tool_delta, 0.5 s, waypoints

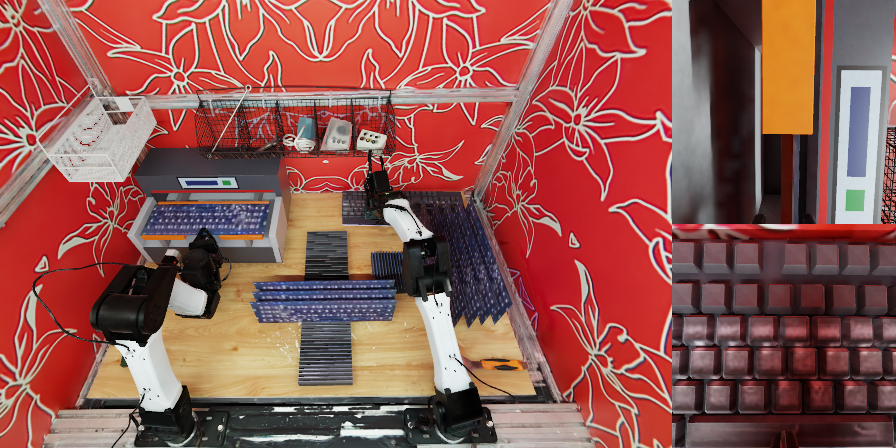R 133 836 757, 3 80 59, 100 -3 -2, 0. L -396 741 592, -32 4 95, 0 -100 4, 14. Camera 873, -1 76 64, 100 2 0

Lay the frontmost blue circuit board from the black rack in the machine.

R500500500500500500500 L509509474495499499523
